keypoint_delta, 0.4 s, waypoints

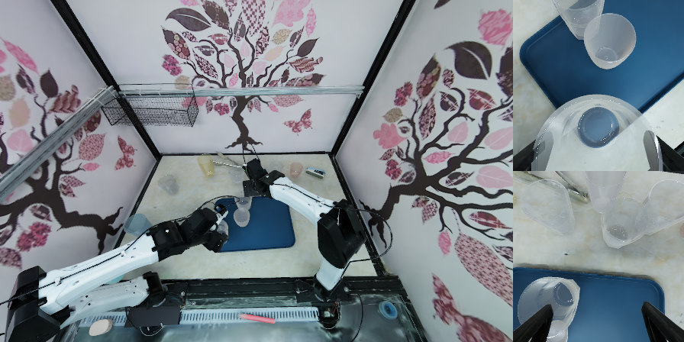R 5 648 444, -10 83 55, 99 0 17, 89. L -155 668 247, 31 85 43, 81 0 -58, 83. Camera 800, 0 77 64, 100 0 0

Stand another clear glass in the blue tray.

R508509567518501520530499485 L555507496488496506537495490
